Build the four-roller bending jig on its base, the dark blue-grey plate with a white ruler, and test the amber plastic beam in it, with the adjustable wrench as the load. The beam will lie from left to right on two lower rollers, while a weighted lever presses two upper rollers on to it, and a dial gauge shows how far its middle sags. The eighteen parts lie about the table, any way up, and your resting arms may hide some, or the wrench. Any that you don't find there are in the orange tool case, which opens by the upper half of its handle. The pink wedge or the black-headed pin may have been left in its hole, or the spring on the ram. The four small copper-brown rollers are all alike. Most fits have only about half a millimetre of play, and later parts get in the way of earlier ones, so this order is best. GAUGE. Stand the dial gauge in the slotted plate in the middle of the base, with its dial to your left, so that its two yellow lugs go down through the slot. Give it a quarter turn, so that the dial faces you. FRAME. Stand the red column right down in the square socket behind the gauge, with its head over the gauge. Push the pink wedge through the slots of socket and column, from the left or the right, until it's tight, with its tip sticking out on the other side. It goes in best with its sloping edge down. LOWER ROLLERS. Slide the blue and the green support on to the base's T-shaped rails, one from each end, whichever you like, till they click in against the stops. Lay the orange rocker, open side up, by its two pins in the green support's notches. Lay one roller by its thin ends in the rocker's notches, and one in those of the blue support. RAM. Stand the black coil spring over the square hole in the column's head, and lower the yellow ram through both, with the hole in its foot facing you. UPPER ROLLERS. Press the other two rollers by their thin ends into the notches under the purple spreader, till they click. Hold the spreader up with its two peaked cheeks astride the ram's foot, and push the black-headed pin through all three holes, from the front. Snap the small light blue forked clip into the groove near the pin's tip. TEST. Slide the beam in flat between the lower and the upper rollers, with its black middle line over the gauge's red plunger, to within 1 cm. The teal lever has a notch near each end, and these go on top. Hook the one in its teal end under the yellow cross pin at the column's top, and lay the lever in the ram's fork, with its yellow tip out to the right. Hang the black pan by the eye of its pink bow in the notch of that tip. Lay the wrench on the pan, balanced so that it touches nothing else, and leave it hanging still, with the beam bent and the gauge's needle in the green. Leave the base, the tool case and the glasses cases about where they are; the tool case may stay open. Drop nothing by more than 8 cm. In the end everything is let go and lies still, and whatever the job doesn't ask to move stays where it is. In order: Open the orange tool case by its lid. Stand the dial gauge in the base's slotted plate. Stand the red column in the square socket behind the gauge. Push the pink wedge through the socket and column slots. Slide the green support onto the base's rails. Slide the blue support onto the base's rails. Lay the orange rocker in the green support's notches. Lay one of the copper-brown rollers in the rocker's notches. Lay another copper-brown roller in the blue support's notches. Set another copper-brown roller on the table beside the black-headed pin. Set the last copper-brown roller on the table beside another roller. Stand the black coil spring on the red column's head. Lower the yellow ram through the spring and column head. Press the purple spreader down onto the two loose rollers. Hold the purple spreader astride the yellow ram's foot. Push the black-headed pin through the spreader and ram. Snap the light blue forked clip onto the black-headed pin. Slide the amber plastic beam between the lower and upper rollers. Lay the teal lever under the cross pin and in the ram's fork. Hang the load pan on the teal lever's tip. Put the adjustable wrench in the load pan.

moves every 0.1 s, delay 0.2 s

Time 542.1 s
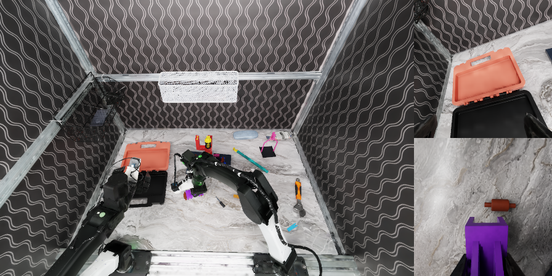C548 R477702343475597492471501596036 L420664350490538592593535495094

R494499507502503501490
R494497508503503502490
R493498509503503502490
R493500510503502502490
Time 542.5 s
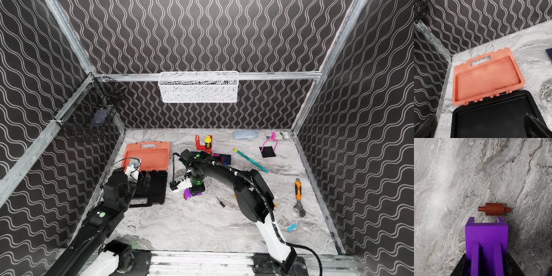C548 R476705344477597491472503596036 L420664350490538592593535495094

R493500509503502502490
R494499508503502502490
R494498507504502502490
R495496507503502502490
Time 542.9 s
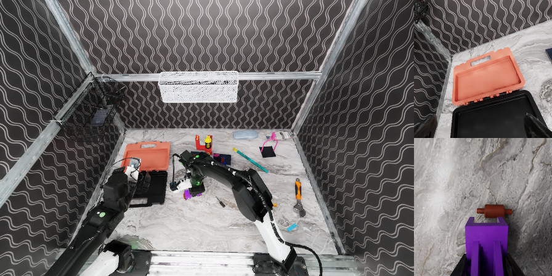C548 R476708344478597490473504596036 L420664350490538592593535495094

R496496507503502502490
R497497506503502502490
R497496505503502502490
R497496505503502501490
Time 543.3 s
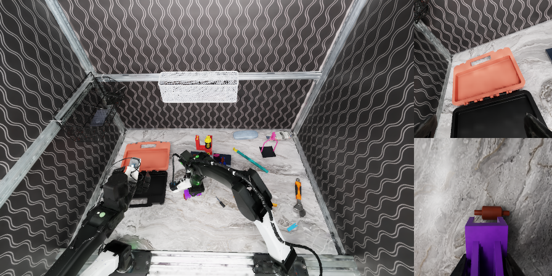C548 R475708345477597491473503596036 L420664350490538592593535495094

R497495504502502501490
R498495505
R498495505
R498495504
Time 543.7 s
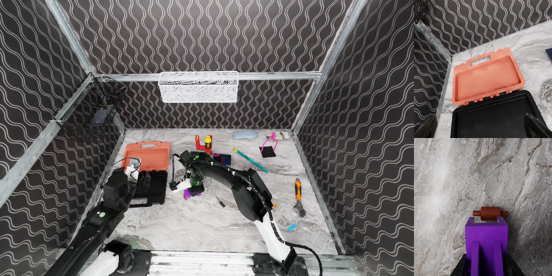C548 R475708345476597491474502596036 L420664350490538592593535495094

R498495503
R498495503
R498495502
R498496502
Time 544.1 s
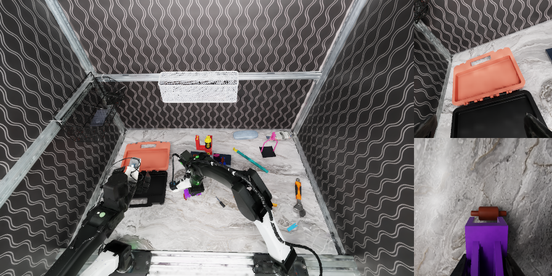C548 R475708346476597492475502597036 L420664350490538592593535495094

R499497501
R500498500
hold
hold
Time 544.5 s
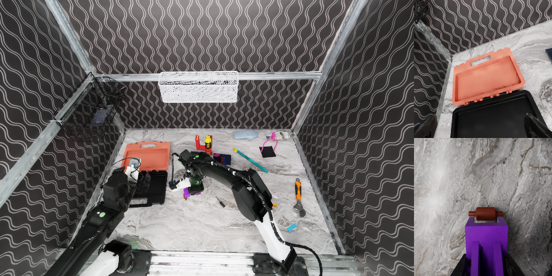C548 R475707346476597493475501597036 L420664350490538592593535495094

hold
R498500499
R495501498
R493501498501500500490
R492504497
R492508496
R493509496
R496509497
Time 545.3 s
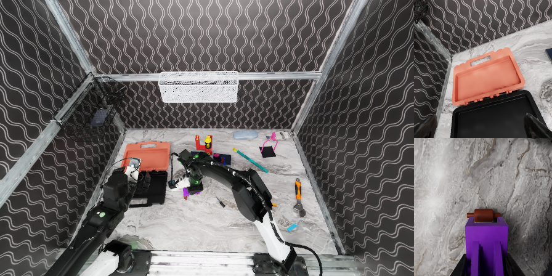C548 R473707346475597494475499597036 L420664350490538592593535495094

R498509497
R499509497
R499509496
R499509496
R499509496
R500509496
R501507498
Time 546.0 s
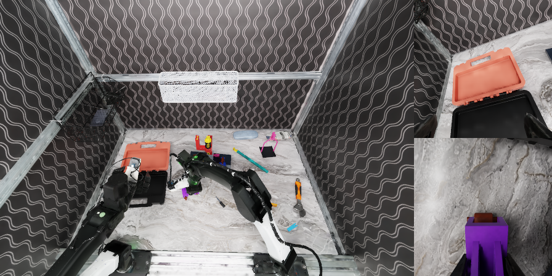C548 R472707346475597494475499597036 L420664350490538592593535495094

R502504499
R502502499
R501501499
R501501499
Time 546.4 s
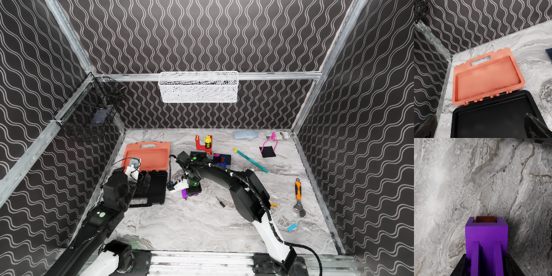C548 R472709345476597494475500597036 L420664350490538592593535495094

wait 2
R501502500
hold
R500502500
R500503501
R500504501499500499490
R500504501
R500504501
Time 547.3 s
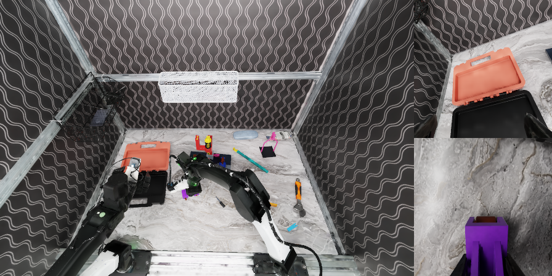C548 R472710345476597493475500597036 L420664350490538592593535495094

R499501501
R499500502
R499500502
R499502502
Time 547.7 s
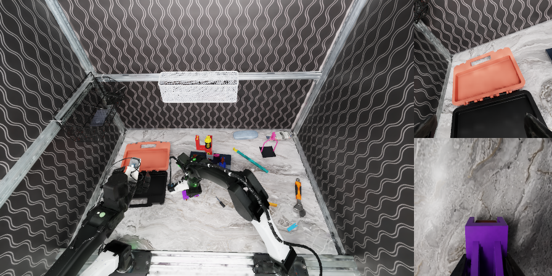C548 R473711345477597493475501597036 L420664350490538592593535495094

R499504502500500500490
R501506501499500499490
R503508500499500498490
R504509500499500497490
R505511499499500497490
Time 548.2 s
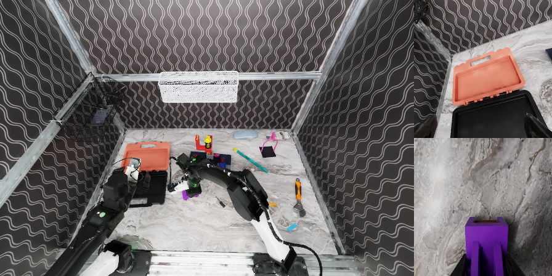C548 R472712345477597492475501597036 L420664350490538592593535495094

R507513499498500496490
R507515499498500495490
R508517498498500494490
R510519497498500494490
R511517497498500494490
R512518497497500493490
R511518496497500493490
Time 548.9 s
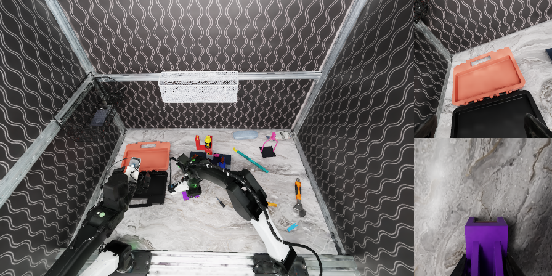C548 R473714345478597492475502597036 L420664350490538592593535495094

R511518496497500493490
R511518496497500494490
R511518496497500494490
R511518496497500494490
R511518497498500493490
R511518497498500493490
R511518496497500493490
R506507497499500497490
R501496499500500500490
R501497499500500500531
R502498499500500500531
R502498499500500500528
R501497500
R500496501
R500496501
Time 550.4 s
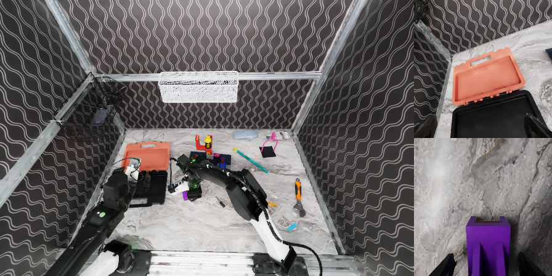C548 R473714345479597492475503597066 L420664350490538592593535495094

R500496501
R501493501
R503491500500500500500
R504484501
R505478501
R503469504500499504500
R499462506501499508500
R499461507500498516500
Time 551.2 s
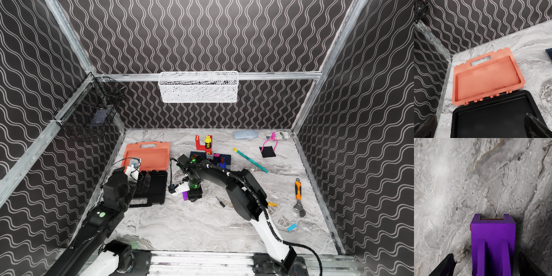C548 R474713344480598490475505597066 L420664350490538592593535495094

R499463509499498522500
R503471507497497528500
R504480506496497530500
R504485504496496532500
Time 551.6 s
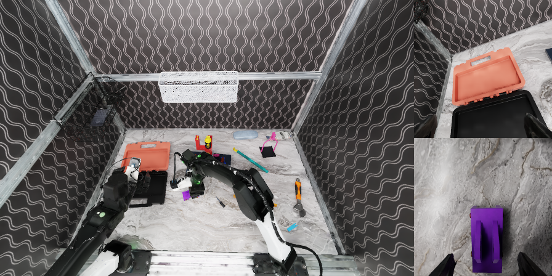C548 R476706346467594489476503597066 L420664350490538592593535495094

R502484505497496533500
R501481506498496534500
R501478507498496535500
R501478507499496534500
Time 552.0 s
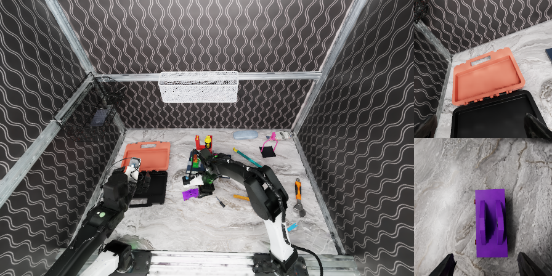C548 R483708346443581482477505597066 L420664350490538592593535495094

R502479505499496532500
R499479503500496526500
R498479502501496522500
R498480503502497519500
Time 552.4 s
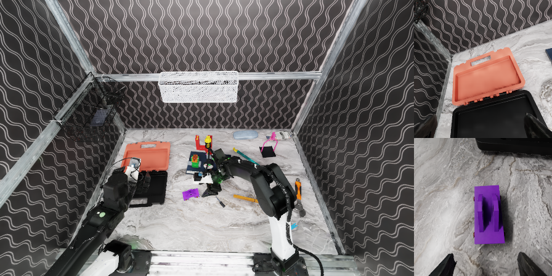C548 R487707348428566480477505597066 L420664350490538592593535495094

R501484501501497517500
R501486500500498514500
R503488502500499511500
R503491501500499509500
